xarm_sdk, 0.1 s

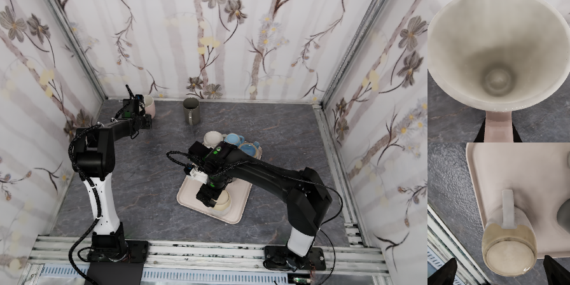R 181 -21 131, -4 9 -100, 89 -45 -7, 92. L 568 319 56, 71 1 -70, 0 -100 -1, 14. Camera -142 -36 921, 56 2 -83, 4 -100 0
right.set_servo_cartesian([181.4, -20.6, 131.4, -175.9, -3.4, 63.2])
right.set_gripper_position(839)
left.set_servo_cartesian([567.7, 319.3, 55.9, -179.0, -45.2, -0.6])
left.set_gripper_position(124)

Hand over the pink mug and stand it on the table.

right.set_servo_cartesian([183.3, -41.4, 125.8, -179.5, 1.0, 63.8])
right.set_gripper_position(849)
left.set_servo_cartesian([570.3, 323.2, 55.0, -180.3, -46.9, 0.8])
left.set_gripper_position(0)
